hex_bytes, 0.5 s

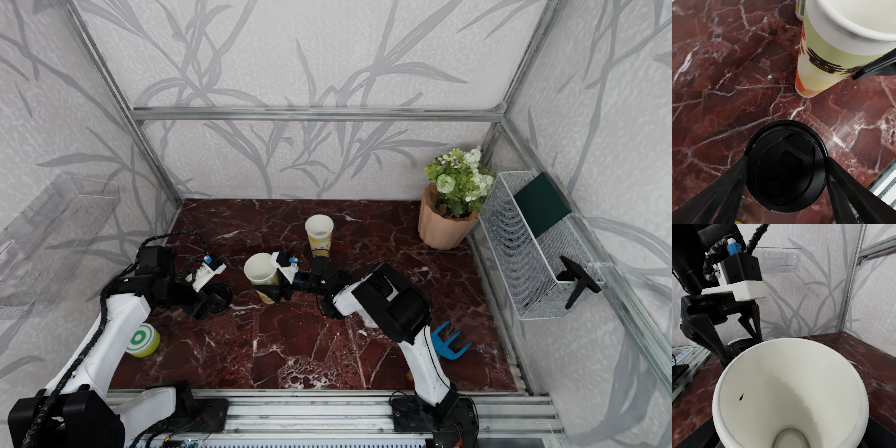R -199 742 439, -98 1 20, 20 1 98, 79. L -327 745 377, 36 84 40, 74 1 -67, 73. Camera 894, 0 77 64, 100 0 0

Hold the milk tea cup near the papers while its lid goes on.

81C953A7E7CD8037FD2BA8BC6065F07328069253EA
